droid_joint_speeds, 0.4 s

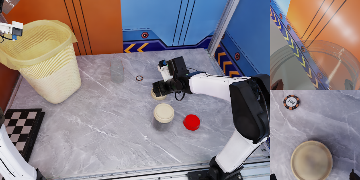R joints 17 98 57 -12 -1 -1, 408 -183 76, 58 18 -79, 29 -96 0, 93. L joints 24 118 104 52 51 116, 542 395 463, 76 -52 39, 65 59 -48, 83. Camera -108 13 714, 62 -7 -78, -11 -99 1

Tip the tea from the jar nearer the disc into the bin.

[0.00, -0.01, -0.01, 0.02, 0.00, 0.01, 0.00, 0.00, 0.00, 0.01, 0.00, 0.00, 0.00, 0.54]
